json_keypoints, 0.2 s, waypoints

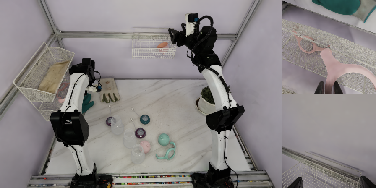R 583 -121 519, 86 48 14, 48 -88 8, 77. L 412 418 251, 26 63 -74, -92 -6 -38, 11. Camera -143 82 870, 65 -3 -76, -2 -100 2
{"right": {"points": [479.6, -179.1, 502.8, 560.4, -78.9, 515.6, 606.4, -163.5, 522.9]}, "left": {"points": [381.6, 342.6, 338.9, 398.0, 416.9, 244.8, 426.8, 418.8, 256.5]}}

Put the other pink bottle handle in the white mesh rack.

{"right": {"points": [479.6, -179.1, 502.9, 560.5, -79.1, 515.5, 606.4, -163.3, 522.8]}, "left": {"points": [378.2, 372.2, 342.5, 405.5, 450.7, 255.4, 423.6, 451.2, 263.9]}}
